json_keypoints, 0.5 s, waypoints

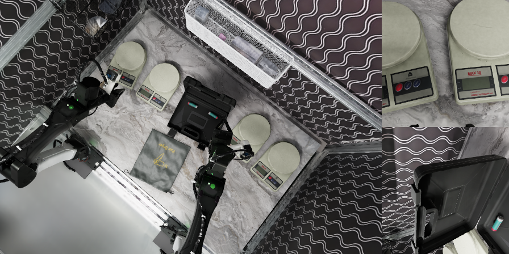R 467 -127 245, 78 39 -49, -42 -24 -87, 72. L 336 321 152, 70 1 -71, 1 -100 0, 35. Camera 309 -103 1096, 10 8 -99, 64 -77 0
{"right": {"points": [372.6, -173.1, 303.6, 486.1, -115.6, 285.5, 447.0, -137.6, 205.1]}, "left": {"points": [252.2, 319.6, 238.0, 336.7, 293.2, 152.5, 336.1, 347.8, 152.4]}}

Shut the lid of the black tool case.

{"right": {"points": [450.7, -136.0, 285.2, 565.7, -77.9, 264.9, 517.0, -101.6, 178.2]}, "left": {"points": [252.3, 319.7, 238.2, 336.8, 293.0, 152.7, 336.2, 348.2, 152.7]}}
